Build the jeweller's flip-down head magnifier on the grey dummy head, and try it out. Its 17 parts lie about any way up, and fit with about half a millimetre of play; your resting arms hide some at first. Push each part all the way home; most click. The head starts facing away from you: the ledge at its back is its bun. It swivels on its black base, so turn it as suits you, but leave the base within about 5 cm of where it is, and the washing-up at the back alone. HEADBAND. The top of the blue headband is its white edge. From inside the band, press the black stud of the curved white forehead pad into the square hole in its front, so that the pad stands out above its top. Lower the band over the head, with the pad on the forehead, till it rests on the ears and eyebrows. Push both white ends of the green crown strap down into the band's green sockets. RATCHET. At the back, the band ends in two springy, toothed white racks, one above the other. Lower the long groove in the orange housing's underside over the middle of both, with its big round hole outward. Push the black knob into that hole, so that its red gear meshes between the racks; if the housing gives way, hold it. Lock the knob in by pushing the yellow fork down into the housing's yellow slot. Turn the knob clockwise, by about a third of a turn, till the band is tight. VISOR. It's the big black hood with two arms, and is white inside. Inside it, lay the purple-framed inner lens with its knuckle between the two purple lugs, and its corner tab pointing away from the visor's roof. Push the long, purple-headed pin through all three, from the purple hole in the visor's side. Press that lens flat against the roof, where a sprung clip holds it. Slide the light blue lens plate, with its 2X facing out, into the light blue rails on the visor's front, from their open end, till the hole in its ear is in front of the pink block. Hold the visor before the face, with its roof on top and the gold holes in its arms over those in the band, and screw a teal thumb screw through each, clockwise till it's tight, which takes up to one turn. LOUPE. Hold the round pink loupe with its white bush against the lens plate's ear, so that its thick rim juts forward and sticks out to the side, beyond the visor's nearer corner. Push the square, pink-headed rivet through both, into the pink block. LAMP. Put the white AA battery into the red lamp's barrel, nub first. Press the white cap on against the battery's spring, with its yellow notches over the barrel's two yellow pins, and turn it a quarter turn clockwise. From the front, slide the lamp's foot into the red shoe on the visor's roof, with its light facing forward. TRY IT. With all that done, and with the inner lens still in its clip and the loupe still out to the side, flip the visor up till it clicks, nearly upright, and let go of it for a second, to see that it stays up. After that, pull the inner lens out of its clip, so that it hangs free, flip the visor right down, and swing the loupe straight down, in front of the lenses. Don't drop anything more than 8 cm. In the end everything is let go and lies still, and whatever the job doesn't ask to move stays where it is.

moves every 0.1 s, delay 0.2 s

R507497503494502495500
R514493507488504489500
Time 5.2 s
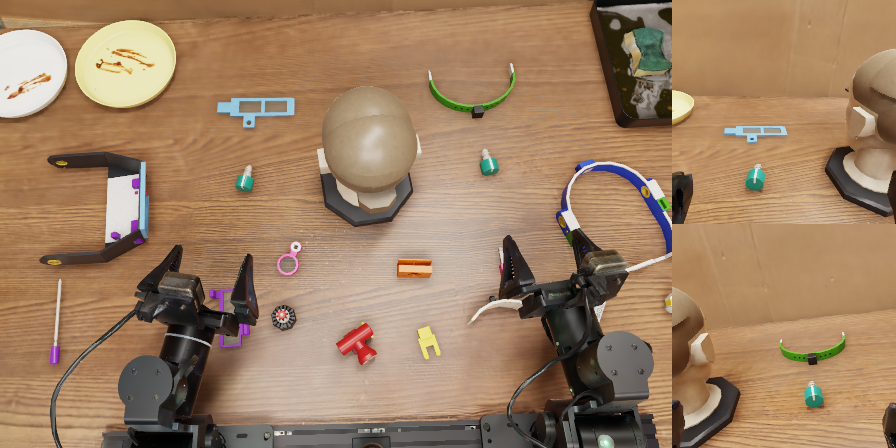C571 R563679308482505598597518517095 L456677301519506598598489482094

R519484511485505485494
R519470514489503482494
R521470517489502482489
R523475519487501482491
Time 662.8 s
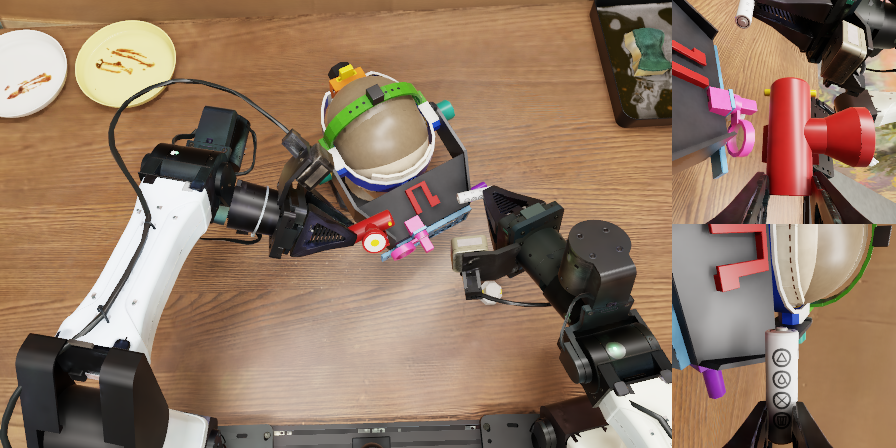C571 R543671320458535584484406531013 L500667304593534484511435425022

R476487489511489492490
R481487493507495495490
R484485495505499498490
R483482496503500499490
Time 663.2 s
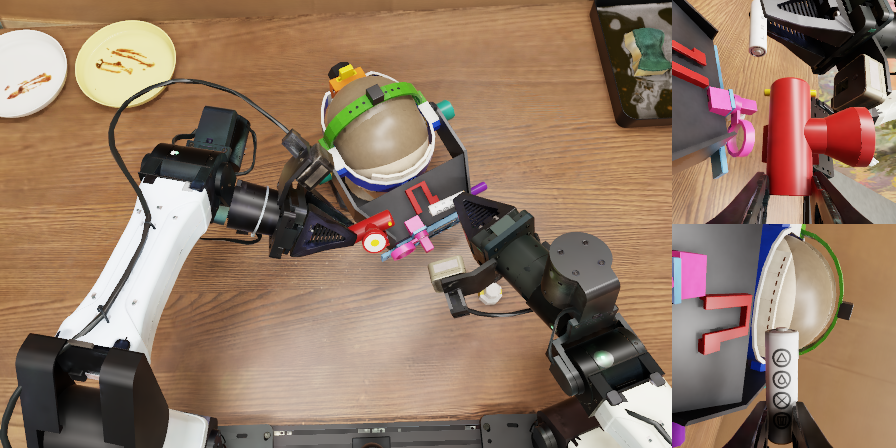C571 R533668316447529580471406515013 L500667304593534484511435425022

R487480499503502500490
R490476501503503502490
R492475502504503503490
R493476502503502503490
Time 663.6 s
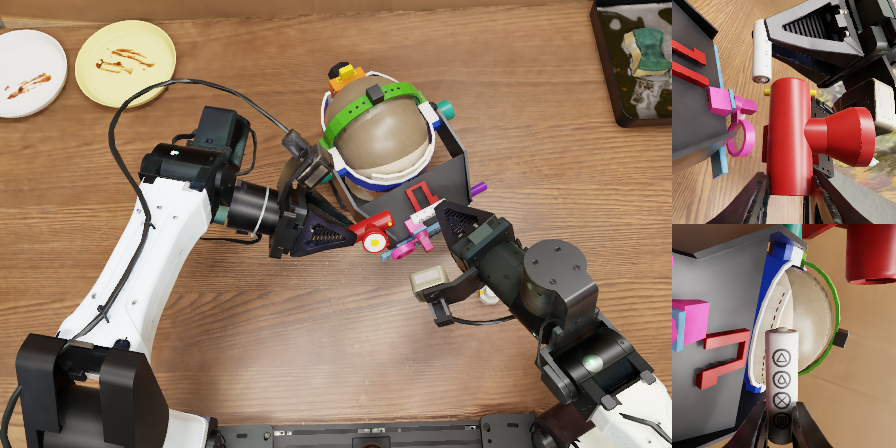C571 R528669314446531578467407514013 L500667304593534484511435425022

R493477501503502503490
R492476501503502503490
R492477500503501503490
R495479501503501503490
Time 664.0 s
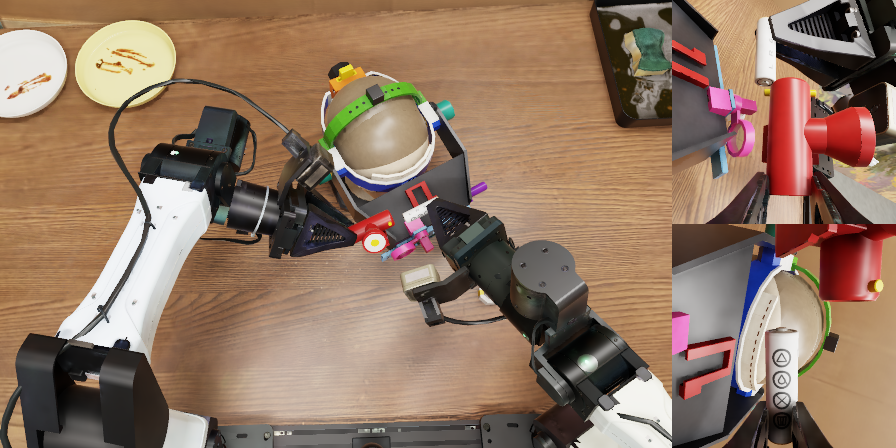C571 R525667314447530579466407513013 L500667304593534484511435425022

R497480501503501504490
R498481501502501504490
R497481501502501504490
R497481501503500503490
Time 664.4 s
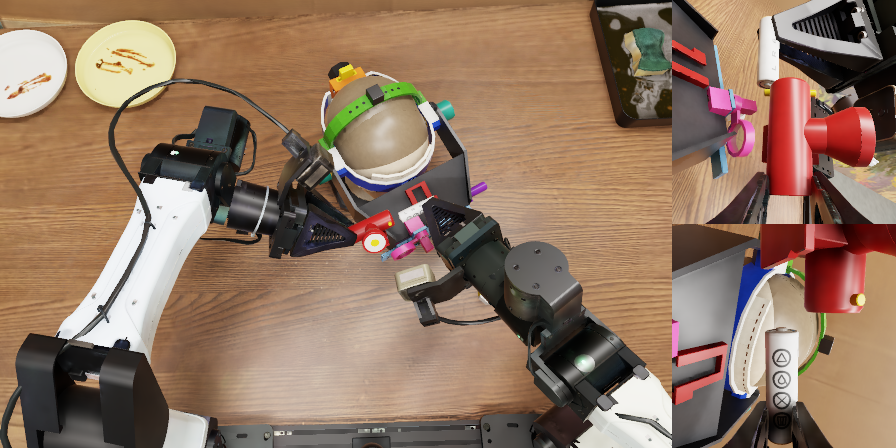C571 R524666314448530580466407513013 L500667304593534484511435425022

R497481500503500503490
R498485500502500503490
R499491500
R500495500
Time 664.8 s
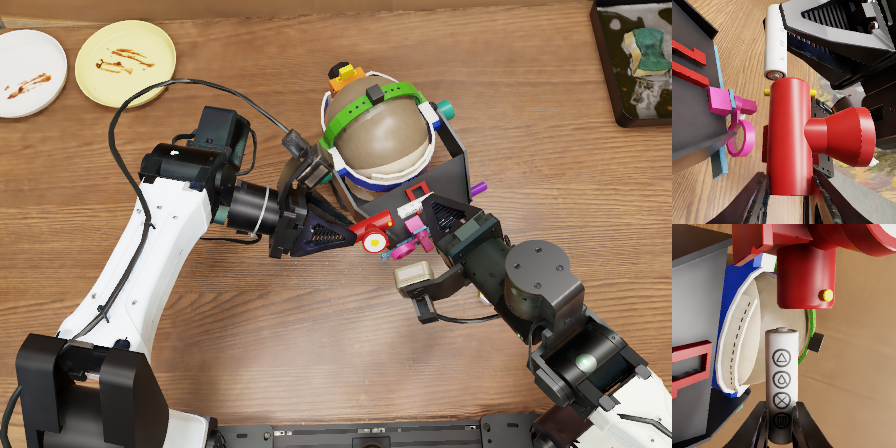C571 R523663314448528580468406512013 L500667304593534484511435425022

R500498499
R500498499
hold
hold
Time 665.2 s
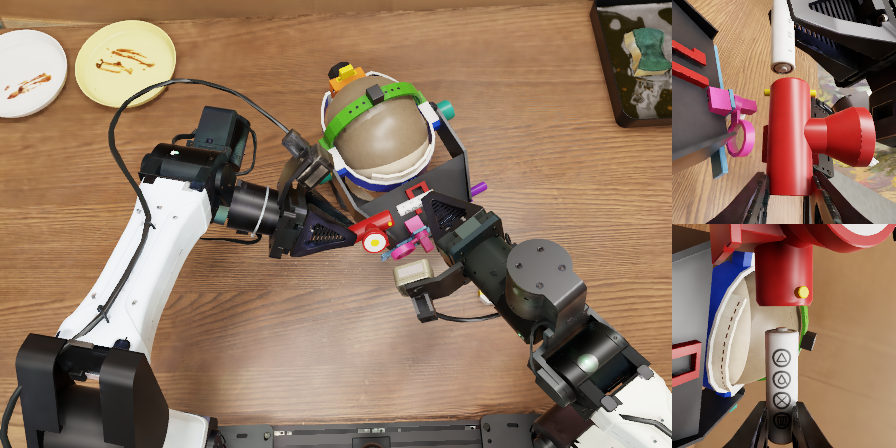C571 R523661314447527581469406512013 L500667304593534484511435425022

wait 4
R498500498
R497501495500501498490
R496501495
R496501498
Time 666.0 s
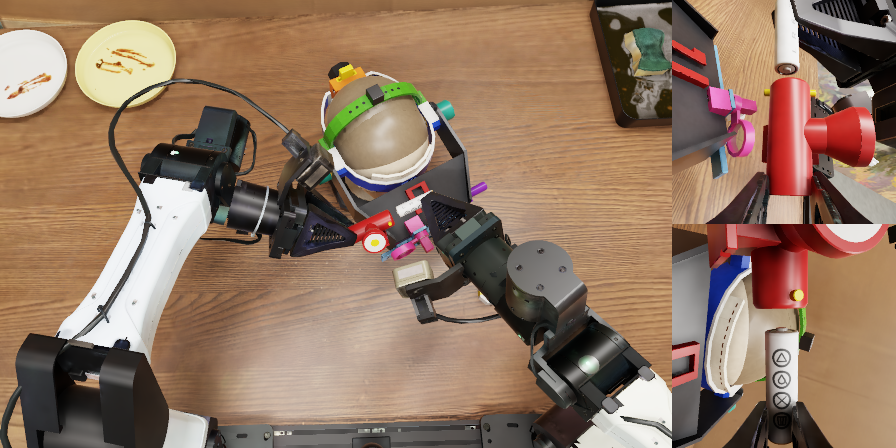C571 R522661314447527580469406512013 L500667304593534484511435425022

hold
R501501502
R501501502
R500501502
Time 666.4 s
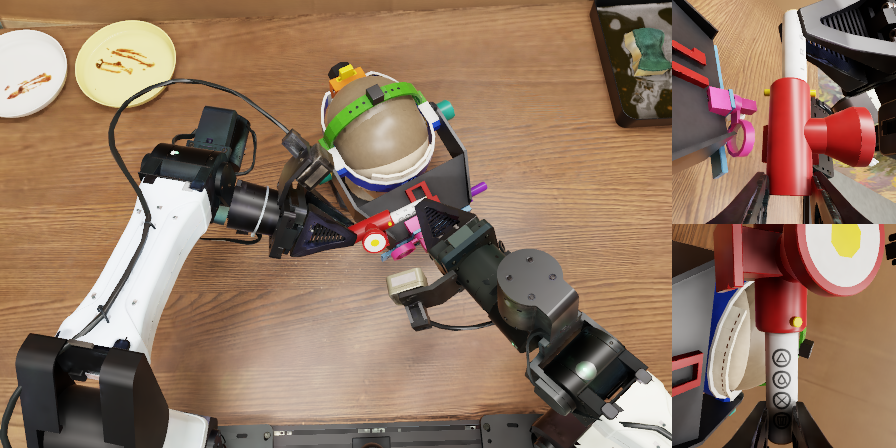C571 R521661312448528581468406511013 L500667304593534484511435425022

R500501502
R500501502
hold
hold
hold
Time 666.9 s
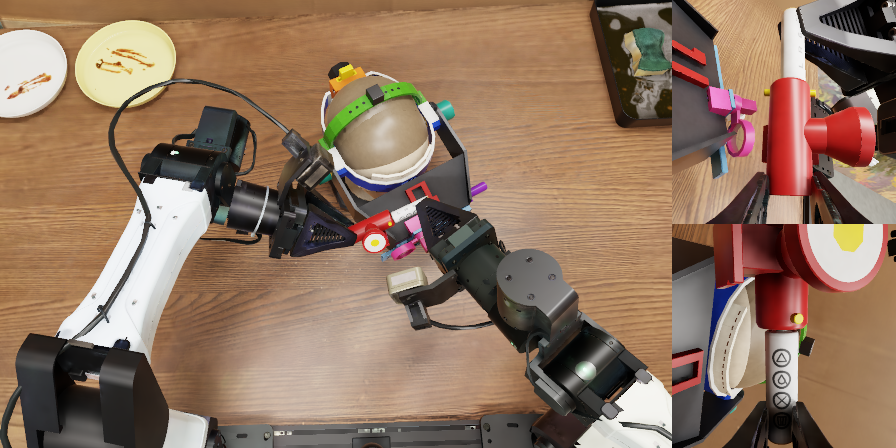C571 R521661312448528581468406512013 L500667304593534484511435425022

hold
hold
R499501500
R497501499500501501490
R496502498
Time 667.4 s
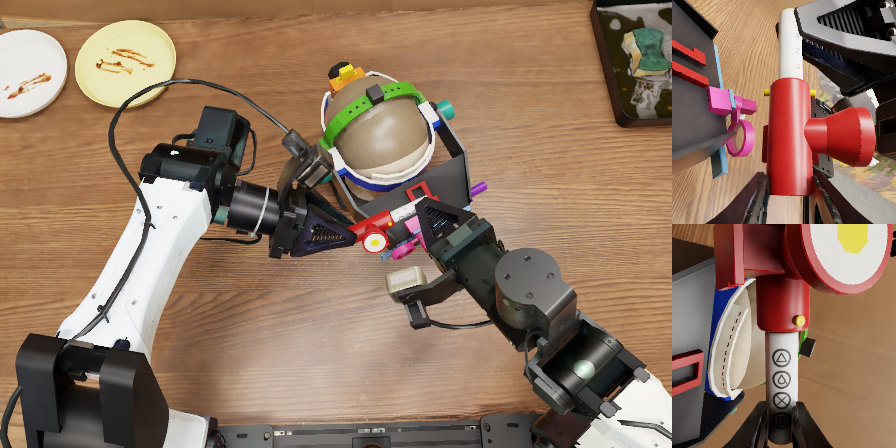C571 R521661312448528581468406512013 L500667304593534484511435425022

R496503498
R497503498
R497503498
R497502498
